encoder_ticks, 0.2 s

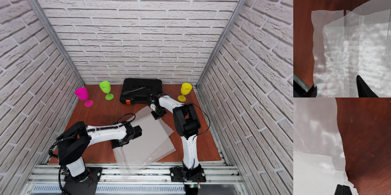R joints 22 123 91 -59 0 -6, 370 -154 16, -3 -1 -100, 47 -88 -1, 0. L joints -56 107 65 -69 -19 -85, 173 138 36, 9 46 -89, 42 -82 -38, 55. Camera -52 -54 805, 63 -1 -78, 0 -100 1
2301,3450,3085,1379,2047,1974,0,1406,3260,2783,1268,1832,1087,55

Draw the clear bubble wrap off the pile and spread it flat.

2301,3460,3079,1392,2046,1974,0,1402,3349,2836,1190,1843,1068,46
